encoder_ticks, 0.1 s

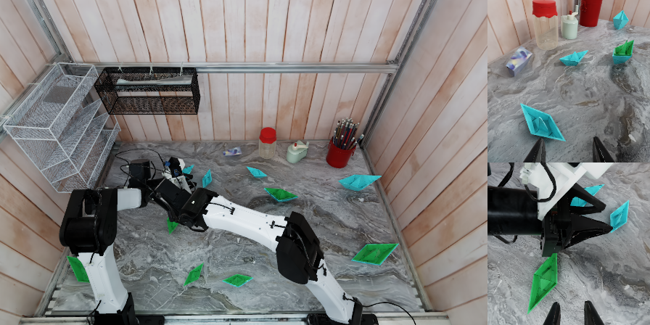R joints 64 127 119 -45 29 35, 323 163 170, 64 26 -72, 34 -94 -4, 22. L joints 1 114 61 18 59 28, 454 166 102, 42 -86 -30, -89 -45 6, 35. Camera -141 -28 901, 65 0 -76, -1 -100 -1
2779,3498,3401,1536,2376,2446,22,2061,3348,2742,2248,2721,2368,35

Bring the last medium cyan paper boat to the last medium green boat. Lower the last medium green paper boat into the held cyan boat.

2801,3579,3430,1609,2426,2466,23,2140,3346,2774,2224,2687,2405,36
